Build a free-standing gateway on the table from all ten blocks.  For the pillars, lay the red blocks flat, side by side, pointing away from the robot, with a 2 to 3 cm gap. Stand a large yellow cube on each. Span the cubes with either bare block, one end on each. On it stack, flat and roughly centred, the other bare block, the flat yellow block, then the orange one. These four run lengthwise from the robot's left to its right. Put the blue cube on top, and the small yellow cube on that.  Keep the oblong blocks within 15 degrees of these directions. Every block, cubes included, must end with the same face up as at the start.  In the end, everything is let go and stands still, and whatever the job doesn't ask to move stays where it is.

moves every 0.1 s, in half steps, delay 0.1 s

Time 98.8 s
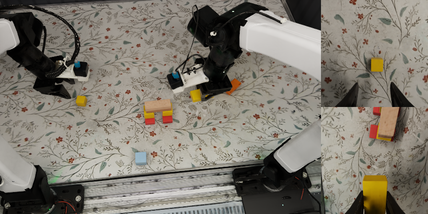C562 R527650337485599493476504597029 L432661347533594497492499400049

R444480504504514500500
R436480503504514500500
R419480504504512500500
R436482503504510502500
R449486506504512500500
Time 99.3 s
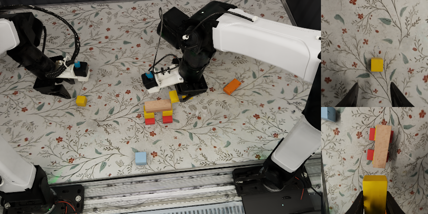C562 R513649335486599493480504598029 L432661347533594497492499400049

R455488506504512500500
R449488508506512502500
R454490504504508502500
R461488507506508502500
R467490511506508504500
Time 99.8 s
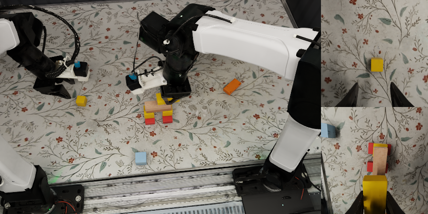C562 R505649334487599493485505599029 L432661347533594497492499400049

R473492512506506504500
R475496512506504504500
R473496514507504507500
R469496514507504507500
R469494514507502507500
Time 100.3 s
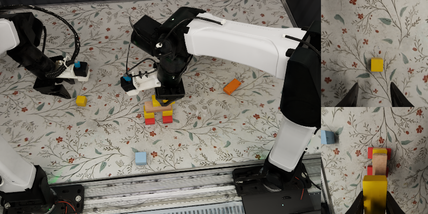C562 R502651334488599493487506599029 L432661347533594497492499400049

R475492514507502507500
R479488516507502507500
R483484517507502507500
R485484517507500507500
R485484515507500507500
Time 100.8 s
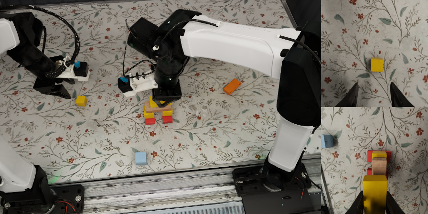C562 R501652333488599493488506599029 L432661347533594497492499400049

R485486515507500507500
R487488513507500507500
R491492509506500504500
R496494506
R498494502
